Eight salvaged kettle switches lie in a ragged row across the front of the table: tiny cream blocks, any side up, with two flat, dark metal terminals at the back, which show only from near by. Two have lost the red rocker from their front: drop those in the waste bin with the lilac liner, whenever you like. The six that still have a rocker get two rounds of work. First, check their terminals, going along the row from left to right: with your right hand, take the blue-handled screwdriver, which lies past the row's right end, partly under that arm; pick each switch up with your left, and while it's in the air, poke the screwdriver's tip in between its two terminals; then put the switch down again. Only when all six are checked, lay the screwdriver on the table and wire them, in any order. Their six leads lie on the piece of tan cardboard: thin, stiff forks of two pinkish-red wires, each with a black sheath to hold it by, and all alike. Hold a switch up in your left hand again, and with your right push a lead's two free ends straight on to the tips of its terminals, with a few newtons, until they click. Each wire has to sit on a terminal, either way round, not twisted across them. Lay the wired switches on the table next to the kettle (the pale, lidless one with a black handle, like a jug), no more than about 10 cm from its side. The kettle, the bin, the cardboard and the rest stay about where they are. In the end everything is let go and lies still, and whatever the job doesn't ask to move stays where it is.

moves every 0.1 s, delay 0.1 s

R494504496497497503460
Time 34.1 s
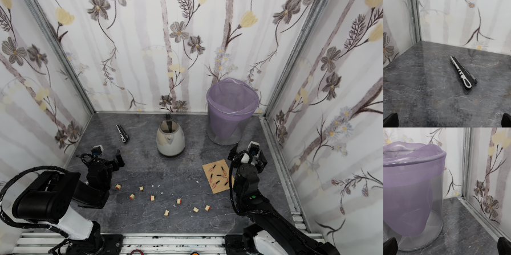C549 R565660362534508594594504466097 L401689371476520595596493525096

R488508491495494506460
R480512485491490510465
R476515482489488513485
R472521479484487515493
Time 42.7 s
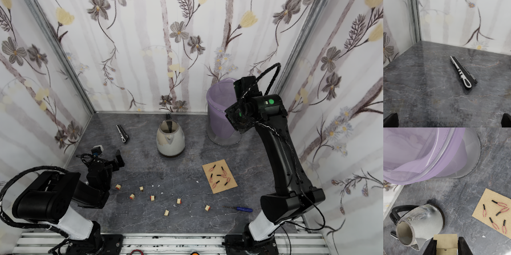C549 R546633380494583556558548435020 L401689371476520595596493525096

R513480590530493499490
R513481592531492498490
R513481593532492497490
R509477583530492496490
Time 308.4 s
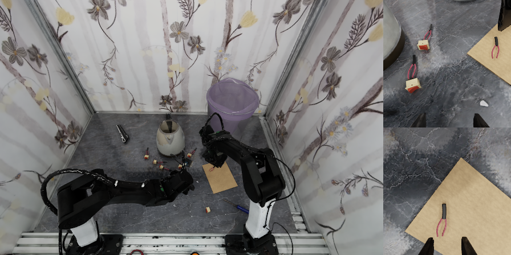C549 R534704367512599512582498443026 L501703344538570560580507441042

L542488431485544510500
L543487430485544508500
L542489430485544506500
L533500442488534504500
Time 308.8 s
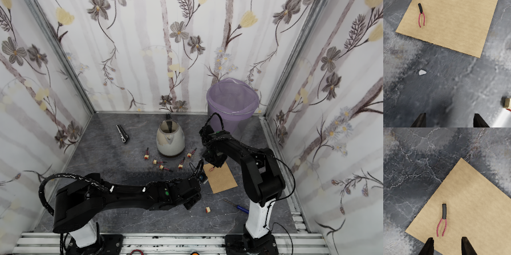C549 R534704367512599513582498443026 L514701325550580532550503414042

L524513454491525503500
L513516471494515503500
L509508483496509501500
L508497491497506498500
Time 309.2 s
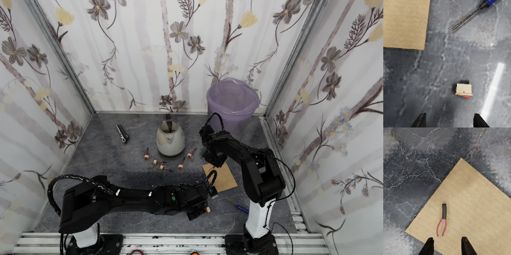C549 R534704367512599513582498443026 L517706317550584521538500408042

L508494493498504497500
L508494494498504497500
L507494495498503498500
L507494495499503498500
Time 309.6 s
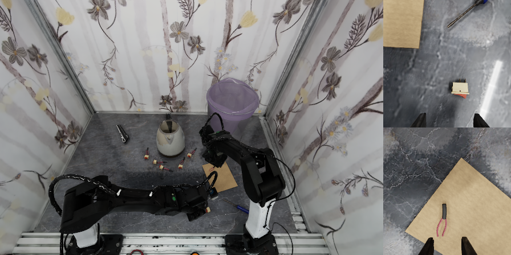C549 R534704367512599513582498443026 L517706317551584519537499407042

L506494497499502498500
L505494498
L504495500
L502497500
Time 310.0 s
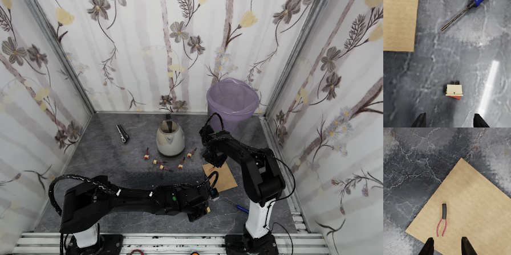C549 R534704367512599513582498443026 L519705316552584517535497406042

hold
hold
hold
R501511502 L502504498501501500500
R503521505 L505507496500503500500
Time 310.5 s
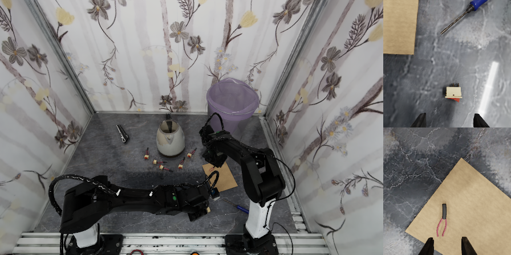C549 R534704367511599513582498443026 L519705316553583517535497406042

R504529506 L508512499
R506532503 L509516503500501500500
R507529501 L511515506
R507520501 L510508507
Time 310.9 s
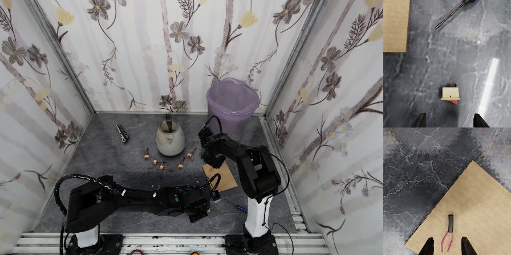C549 R533712369511599513583498444026 L520709315550585515533498406042

R507515501 L511505507501499496500
R506512500 L512504507501499496500
R507512498 L512506506501499497500
R508513496 L510508506
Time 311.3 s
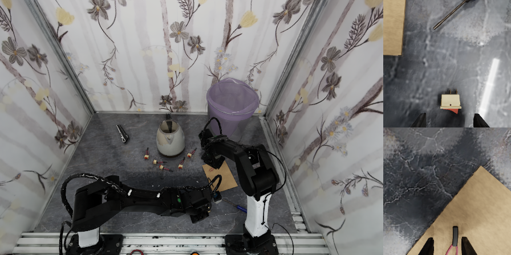C549 R533714371510598515583500444026 L522712316551585516533498406042

R508512495 L509506505
R508511494497501499500 L508506505501499497500
R507509494 L509506505501499497500
R508508494 L509505506501499497500
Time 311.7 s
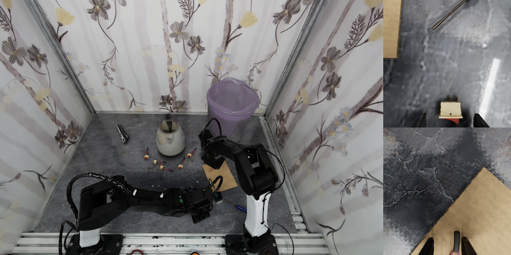C549 R533715371510598514583500444026 L523714316551585516533498406042

R508507494 L507503505
R508507494 L506501505
R506506494 L506499504
R504504496 L505500505
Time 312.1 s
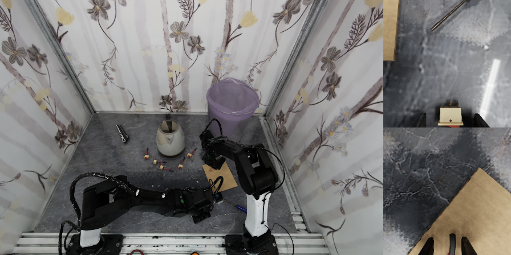C549 R534716370510599514582499443026 L524715316551585516533498406042

R504504496 L505500505
R504504496 L504500504
R503504496499500499474 L503500502500500499460
R503504496499500499474 L501499501500500499460
